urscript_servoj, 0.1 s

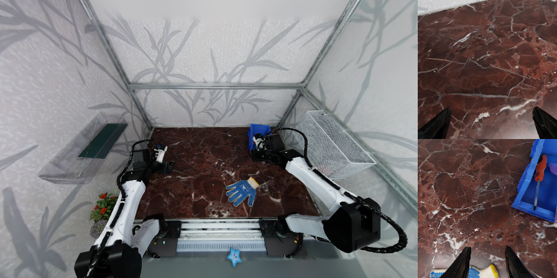R joints 14 78 60 -35 -3 5, 353 -207 166, 57 20 -80, 21 -97 -10, 41. L joints 10 60 45 -33 18 19, 301 302 168, 67 -20 -72, -28 -96 1, 92. Camera -45 62 789, 64 0 -77, -1 -100 0
servoj([0.2415, 1.3645, 1.0509, -0.6058, -0.0529, 0.0820]) # right
rq_move(142) # right
servoj([0.1770, 1.0475, 0.7828, -0.5723, 0.3177, 0.3285]) # left
rq_move(4) # left

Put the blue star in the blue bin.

servoj([0.4557, 1.1347, 0.8703, -0.6934, 0.0403, 0.0684]) # right
rq_move(126) # right
rq_move(0) # left
